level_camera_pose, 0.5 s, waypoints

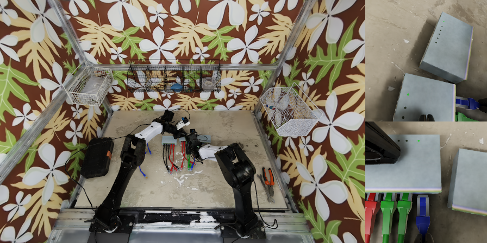R 49 864 528, -6 78 63, 100 0 9, 6. L 9 847 606, 80 60 1, 22 -27 -94, 0. Camera 886, -1 76 65, 100 2 0
R512716382494578563600500509006 L502712402580560501522473406000

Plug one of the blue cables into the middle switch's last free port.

R512716383494578563600500509000 L501718401577564500525470408000
